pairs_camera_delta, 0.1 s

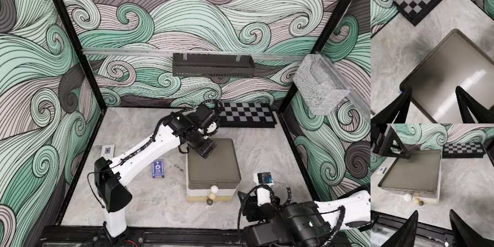R 213 236 644, -23 -22 95, 97 -5 22, 56. L 69 87 760, 32 32 89, 70 56 -45, 77. Camera 877, 2 -66 -75

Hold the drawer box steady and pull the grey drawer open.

R: position x=-30 y=+7 z=-3 rotation rx=+5.4 ry=+1.2 rz=-0.2 grip=-1 | L: position x=-2 y=+0 z=-4 rotation rx=-0.7 ry=-0.4 rz=-0.5 grip=+1
